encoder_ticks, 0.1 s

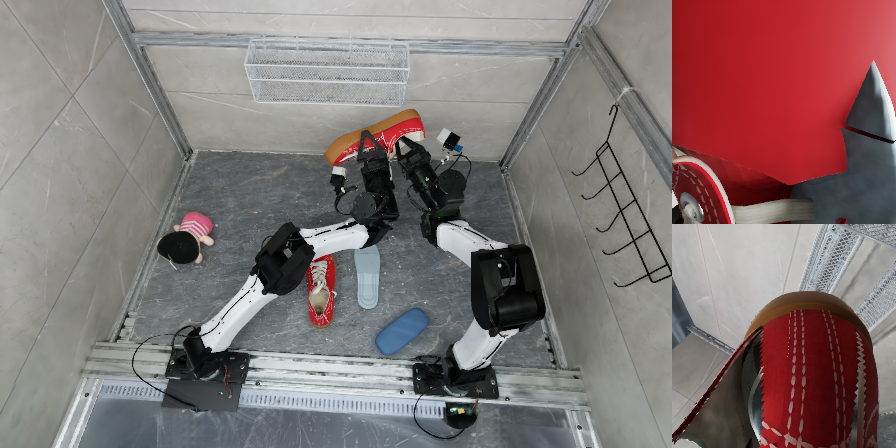R joints 13 97 56 61 -20 73, 471 -139 353, 78 53 32, 47 -18 -86, 5. L joints -51 147 118 77 -59 -64, 482 -68 326, 88 27 38, -44 19 88, 86. Camera -174 -27 938, 56 3 -83, 6 -100 0
2194,3148,2681,2740,1819,2877,5,1462,3719,3394,2925,1373,1324,86

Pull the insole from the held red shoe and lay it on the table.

2197,3143,2686,2722,1830,2869,3,1462,3724,3397,2926,1365,1337,45
